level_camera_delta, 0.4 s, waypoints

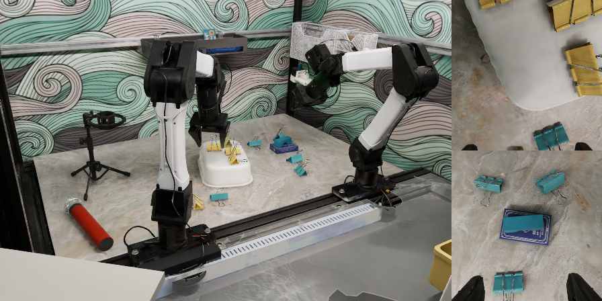R 256 412 1349, -34 73 60, 86 -1 50, 53. L -42 460 1127, 5 97 23, 98 -1 -20, 67. Camera 603, 0 39 92, 100 0 0

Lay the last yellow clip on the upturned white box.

R500500500500500500500 L440500400507575496508
